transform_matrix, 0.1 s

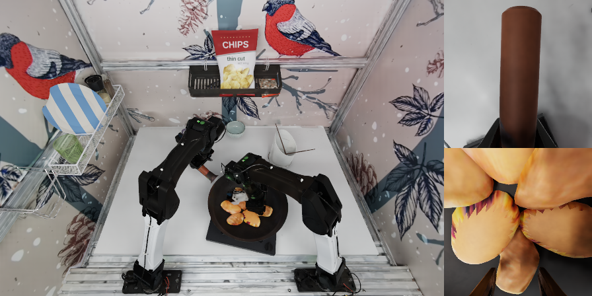R 233 -97 99, -13 -32 -94, 97 -21 -7, 43. L 390 162 182, 19 29 -94, 80 -60 -2, 31. Camera -119 51 884, 64 0 -77, -1 -100 -1
right matrix: 0.180 0.975 -0.134 0.233 0.922 -0.214 -0.323 -0.097 -0.343 -0.066 -0.937 0.099; gripper: 0.043
left matrix: 0.570 0.799 0.191 0.390 0.746 -0.601 0.288 0.162 0.345 -0.022 -0.938 0.182; gripper: 0.031

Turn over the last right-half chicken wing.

right matrix: 0.203 0.969 -0.140 0.236 0.920 -0.238 -0.311 -0.103 -0.335 -0.065 -0.940 0.084
left matrix: 0.572 0.798 0.190 0.390 0.744 -0.602 0.288 0.162 0.345 -0.023 -0.938 0.182; gripper: 0.025
